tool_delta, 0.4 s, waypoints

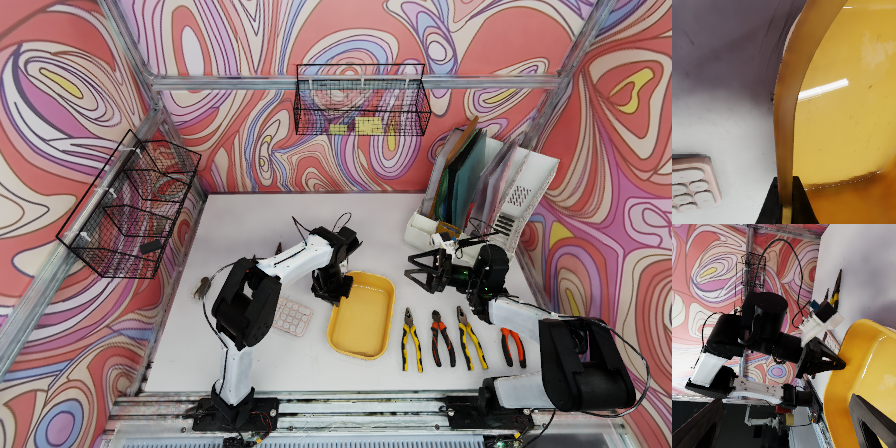R 186 689 415, -96 5 26, 8 99 12, 90. L -5 826 383, 12 98 -17, 95 -16 -25, 5. Camera 885, -1 78 63, 100 1 0

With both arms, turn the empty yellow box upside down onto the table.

R500500500500500500501 L502494482500499499495
